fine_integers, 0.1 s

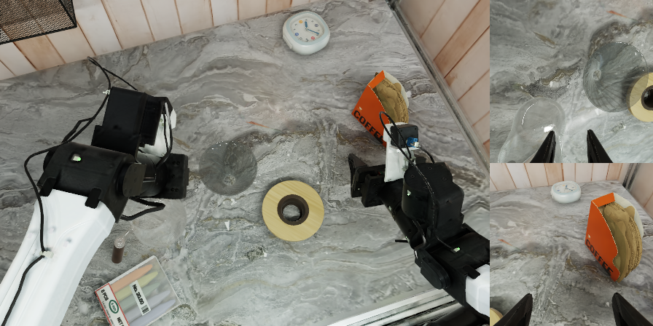R 328 -297 111, 86 -10 -50, -13 -99 -4, 75. L 385 53 153, 23 -27 -94, -40 -90 16, 32. Camera 150 2 756, 34 -11 -93, -30 -95 0
32833,-29675,11149,26806,-2092,15549,7537,38548,5339,15303,28385,-5547,4159,3186

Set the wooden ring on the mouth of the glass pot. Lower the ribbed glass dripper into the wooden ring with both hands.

30212,-26121,8873,29557,-1281,12139,6715,40690,3054,13145,26447,-5902,2040,3204
